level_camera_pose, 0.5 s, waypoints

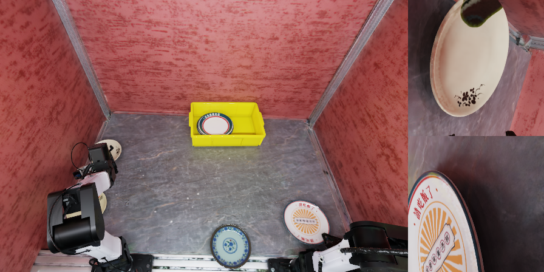R 499 857 214, -8 60 80, 48 73 -49, 6. L -389 789 500, -38 62 69, -30 -79 54, 31. Camera 883, 3 78 63, 100 -4 0
R625714304492560580548573451006 L403697375462562569470421554031

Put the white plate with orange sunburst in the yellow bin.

R625697304491562578550570450000 L403697375462562569470421554030
